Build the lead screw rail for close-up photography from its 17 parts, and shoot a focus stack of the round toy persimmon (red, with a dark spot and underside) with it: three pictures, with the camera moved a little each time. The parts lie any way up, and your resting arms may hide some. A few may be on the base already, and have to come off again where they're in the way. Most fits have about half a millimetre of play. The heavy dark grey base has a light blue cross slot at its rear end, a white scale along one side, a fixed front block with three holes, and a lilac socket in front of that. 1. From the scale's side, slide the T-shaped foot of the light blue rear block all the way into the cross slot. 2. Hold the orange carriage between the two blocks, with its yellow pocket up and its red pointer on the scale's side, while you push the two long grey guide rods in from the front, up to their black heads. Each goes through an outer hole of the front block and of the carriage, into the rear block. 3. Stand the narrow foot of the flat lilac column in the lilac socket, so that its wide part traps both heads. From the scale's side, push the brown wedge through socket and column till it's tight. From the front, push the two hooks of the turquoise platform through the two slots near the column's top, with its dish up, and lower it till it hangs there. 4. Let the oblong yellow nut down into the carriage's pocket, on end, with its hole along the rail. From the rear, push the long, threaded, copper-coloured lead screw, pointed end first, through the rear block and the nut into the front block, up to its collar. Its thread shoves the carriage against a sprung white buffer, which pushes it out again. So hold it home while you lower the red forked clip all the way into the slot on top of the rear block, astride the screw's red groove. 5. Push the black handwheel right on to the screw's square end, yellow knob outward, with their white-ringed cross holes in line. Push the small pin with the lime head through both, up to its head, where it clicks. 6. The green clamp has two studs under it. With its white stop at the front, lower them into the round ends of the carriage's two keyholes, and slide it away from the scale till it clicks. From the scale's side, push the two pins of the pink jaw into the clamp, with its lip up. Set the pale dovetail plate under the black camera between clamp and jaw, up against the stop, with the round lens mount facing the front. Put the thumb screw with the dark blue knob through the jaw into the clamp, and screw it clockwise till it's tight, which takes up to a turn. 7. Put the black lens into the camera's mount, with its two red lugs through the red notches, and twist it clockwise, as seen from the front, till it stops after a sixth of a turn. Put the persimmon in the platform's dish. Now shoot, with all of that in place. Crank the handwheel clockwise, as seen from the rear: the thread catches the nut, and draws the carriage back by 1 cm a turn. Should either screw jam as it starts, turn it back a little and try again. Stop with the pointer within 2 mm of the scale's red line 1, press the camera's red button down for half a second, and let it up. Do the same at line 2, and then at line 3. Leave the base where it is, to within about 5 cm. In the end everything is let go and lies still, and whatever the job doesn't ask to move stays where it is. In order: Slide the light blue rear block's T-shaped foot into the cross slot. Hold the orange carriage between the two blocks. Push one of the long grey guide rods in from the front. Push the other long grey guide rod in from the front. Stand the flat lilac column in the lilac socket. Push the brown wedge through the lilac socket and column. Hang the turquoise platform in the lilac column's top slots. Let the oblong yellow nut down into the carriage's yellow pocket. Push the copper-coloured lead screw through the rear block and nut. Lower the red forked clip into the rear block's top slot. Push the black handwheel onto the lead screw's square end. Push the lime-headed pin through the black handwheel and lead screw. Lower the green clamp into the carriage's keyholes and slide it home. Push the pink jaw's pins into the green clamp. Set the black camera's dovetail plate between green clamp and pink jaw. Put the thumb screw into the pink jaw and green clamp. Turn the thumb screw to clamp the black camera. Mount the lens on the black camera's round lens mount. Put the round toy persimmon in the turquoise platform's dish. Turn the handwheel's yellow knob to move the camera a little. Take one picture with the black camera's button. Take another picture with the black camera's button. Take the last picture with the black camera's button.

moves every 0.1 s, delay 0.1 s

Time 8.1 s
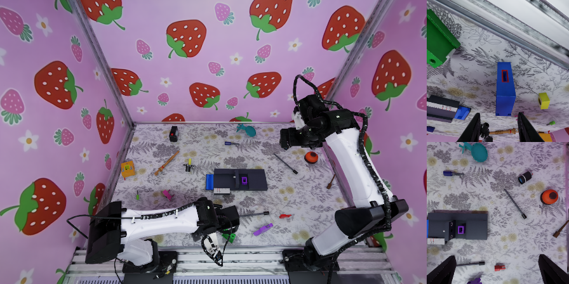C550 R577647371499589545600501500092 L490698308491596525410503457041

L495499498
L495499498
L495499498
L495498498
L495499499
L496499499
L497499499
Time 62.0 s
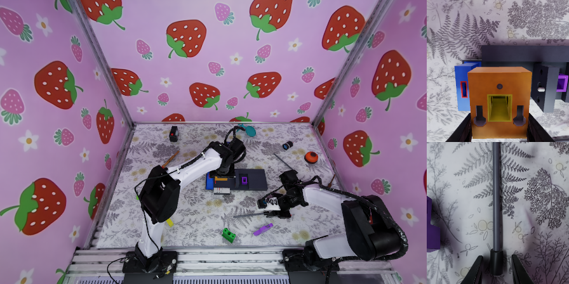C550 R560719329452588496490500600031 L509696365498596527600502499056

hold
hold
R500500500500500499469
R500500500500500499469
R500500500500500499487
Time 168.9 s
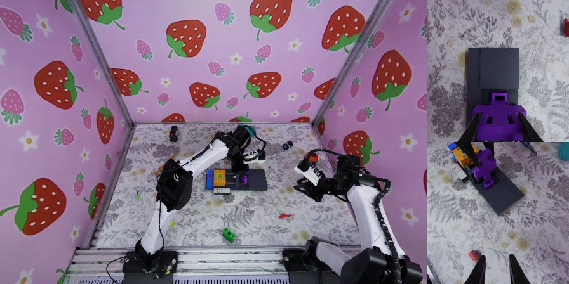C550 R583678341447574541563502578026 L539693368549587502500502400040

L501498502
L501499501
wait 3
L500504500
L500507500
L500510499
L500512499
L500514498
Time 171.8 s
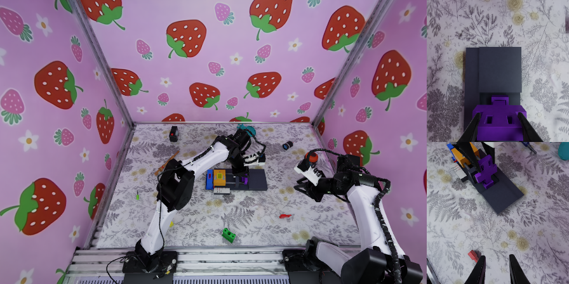C550 R583678341448575541563502578026 L540698368549587502499503400040

L499513500
L499514501
L499513501
L500513501
L500513501
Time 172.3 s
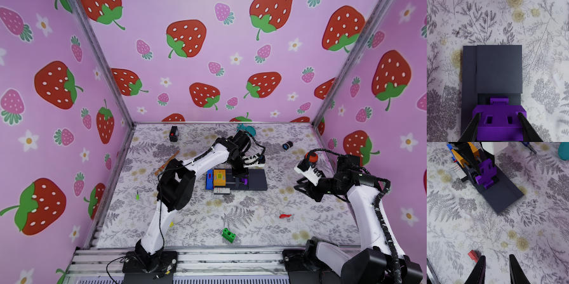C550 R583678341448575541563502578026 L540700368549587502499503400040

L499512500
L500513500
L500514501
L499511501
L500509501
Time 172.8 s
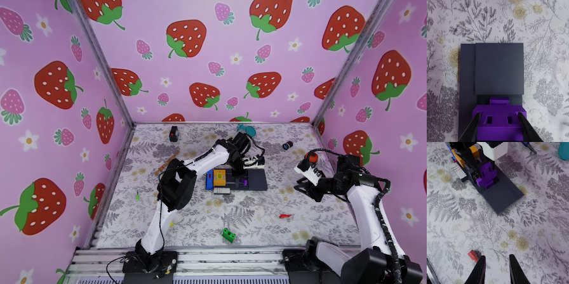C550 R583678341448575541563502578026 L540703368549587502499503400040

L500507500
L500503501
L500500501
L500497501
L500497502
L500500501
L499504500
L499505500
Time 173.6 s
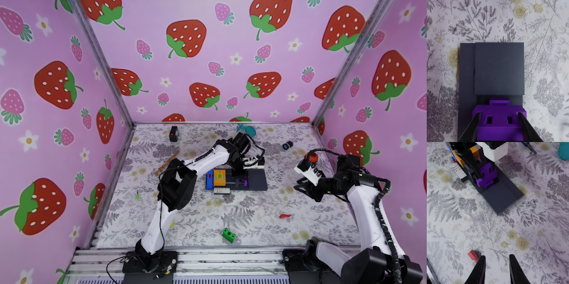C550 R583678341448575541563502578026 L540703368549587502499503400040

L499505500
L499504500
L499504500
L499504500
L499503500
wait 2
L499501500500500499525
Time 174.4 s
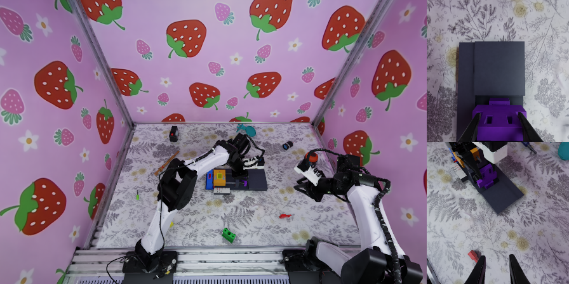C550 R583678341448575541563502578026 L540704368549587502499503400040

L499501500500500500525
L500501500500500500523
hold
L499498500
L499498500
L499498500
L499498500
hold
L500498500
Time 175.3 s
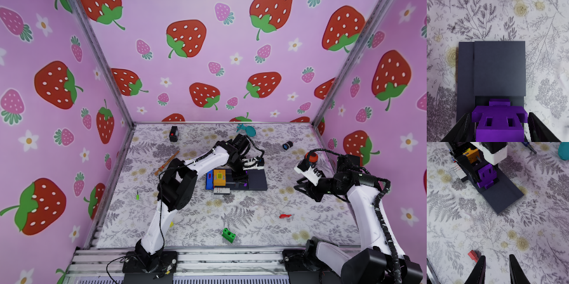C550 R583678341448575541563502578026 L540705367549587502499503400064

L500498500
L500498501
L500498501
L501498501
hold
hold
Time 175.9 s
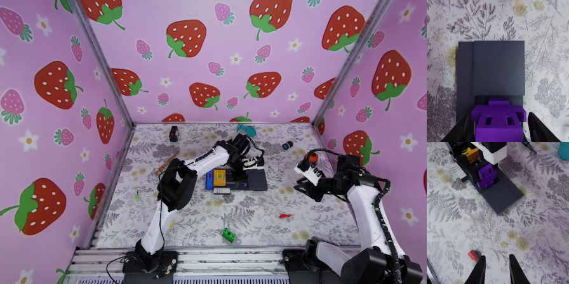C550 R583678341448575541563502578026 L540704368549587502499503400064

hold
hold
R509509508499507497500 L492490503
R518519516498515494500 L485480506501499500500
R526523524498521492500 L479468504501499499500
R531521529500525492500 L473459503501499498500
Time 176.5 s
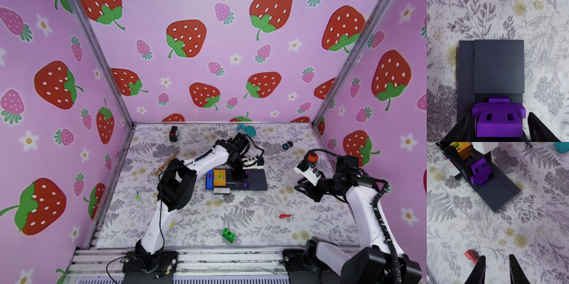C550 R587683343454578543570502571026 L538703368547588501500501400064

R530515531502524492500 L465456503501498497500
R529511529503523494500 L461460501500497496500
R527508527503521494500 L458469500499496497500
R526508526504520495500 L455479496498496498500
R525508524504520496500 L456483495497496498500
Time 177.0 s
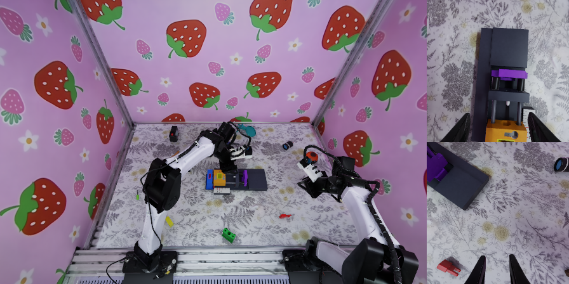C550 R596690351472581552586497551026 L523690372550587506508503400064

R524507524504520496500 L457482494498496497500
R524506523505520497500 L457480494499496496500
R524505523505520497500 L457479492500495496500
R524506522505520497500 L457480490500495496500
R524506522506520497500 L458482487500495496500
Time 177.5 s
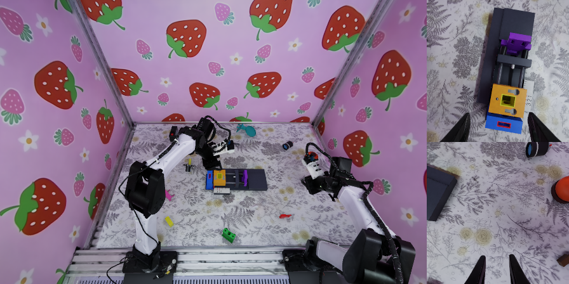C550 R603695357487581557595495530026 L505684373551586510518501402064

R524506521506520498500 L458484486500495496500
R524505521507520498500 L458486485500495496500
R524504521507520498500 L459488482500494495500
R524504520508521498500 L460489480500494495500
R524504519508521498500 L461490478500494495500
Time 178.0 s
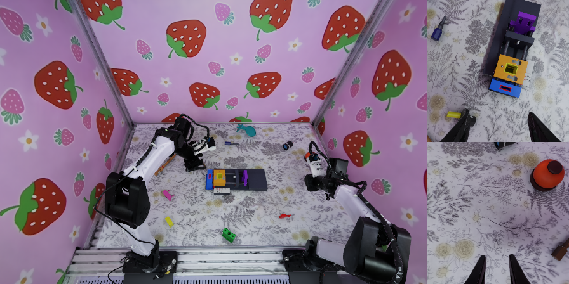C550 R610701361501580560599494508026 L486679370552584516530500405064

R523504518508520498500 L463490477501494495500
R523504517508520499500 L463493474501494495500
R523504516508520499500 L464494472501493495500
R522505515508520499500 L466496469501493495500
R522505514508520499500 L468498467501492495500
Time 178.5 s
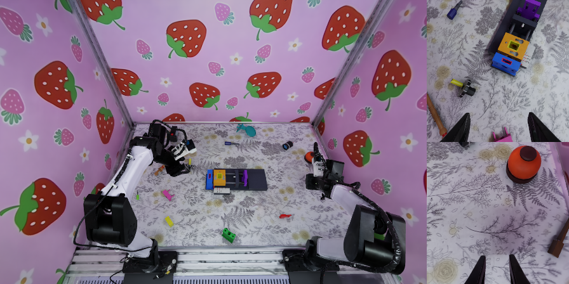C550 R616707364513579560599495485026 L469676363553581526543501410064

R522506513509520498500 L470500466501492494500
R518499513508515498500 L473503465502492494500
R513492513508509498500 L478505467502493494500
R510486513508505497500 L484506469502494495500
R509485512507503497500 L488504475502496495500
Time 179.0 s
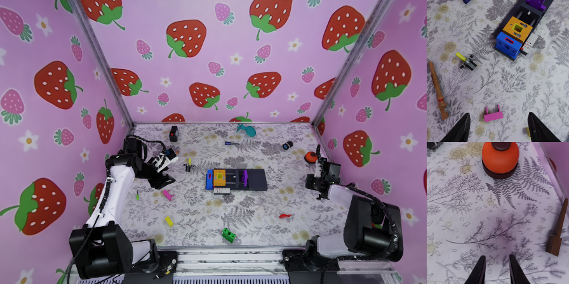C550 R620711365521578560596496471026 L456676351551578536556501417064

R508487511506503497500 L492505478502497496500
R507488510505503497500 L495506481501498496500
R507488510505502497500 L498506483501498496500
R507488510505502497500 L500506485501499496500
R507488510505502497500 L500505487501499497500
